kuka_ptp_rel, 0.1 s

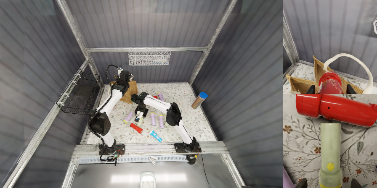R joints 52 134 125 -84 -11 -105, 244 66 93, -19 8 -98, 39 92 0, 49. L joints -20 98 91 -11 -37 -11, 513 232 346, 91 32 -25, 33 -94 0, 35. Camera -133 62 875, 63 0 -77, -2 -100 -1

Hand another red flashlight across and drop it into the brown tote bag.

R: PTP_REL {A1 0.14, A2 -0.28, A3 -0.74, A4 1.31, A5 -0.04, A6 0.08}
R: GRIP(48.2)
L: PTP_REL {A1 0.19, A2 0.09, A3 -0.51, A4 0.86, A5 0.55, A6 0.07}
L: GRIP(18.9)
